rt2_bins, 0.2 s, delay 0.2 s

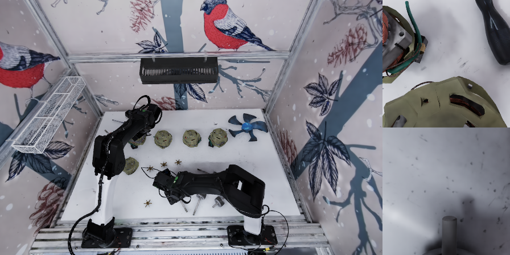R 174 18 28, 24 11 -96, 52 -85 3, 44. L 492 248 113, 32 58 -75, 81 -58 -10, 81. Camera -121 -56 880, 64 0 -77, -2 -100 -1

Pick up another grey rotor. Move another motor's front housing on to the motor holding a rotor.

0 131 125 148 137 118 143 255 129 127 139 128 127 127 65
